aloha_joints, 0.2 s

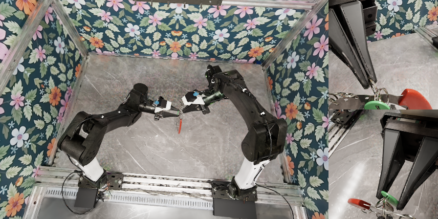R joints 19 113 99 -79 -55 -95, 304 -60 201, -32 76 -57, 93 38 -1, 1. L joints -26 105 52 34 67 28, 299 -17 180, -11 -98 -14, -98 13 -18, 21. Camera -2 16 884, 41 2 -91, 7 -100 0
[-0.448, 1.825, 0.901, 0.594, 1.175, 0.494, 0.23, 0.325, 1.978, 1.733, -1.384, -0.957, -1.659, 0.01]

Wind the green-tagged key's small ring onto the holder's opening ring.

[-0.448, 1.825, 0.903, 0.597, 1.172, 0.491, 0.21, 0.325, 1.979, 1.733, -1.385, -0.948, -1.658, 0.00]
